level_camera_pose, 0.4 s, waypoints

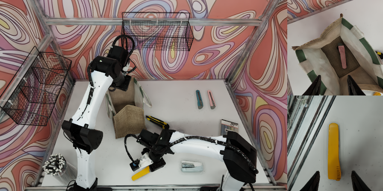R 25 818 239, -26 95 -14, -47 0 88, 55. L -106 588 543, 5 89 45, 95 9 -29, 43. Camera 888, 0 77 63, 100 0 0
R506704310474595486453500588055 L473647386505589545595509471043

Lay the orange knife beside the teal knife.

R504718307474595485453501588056 L473647386505589545595509471044
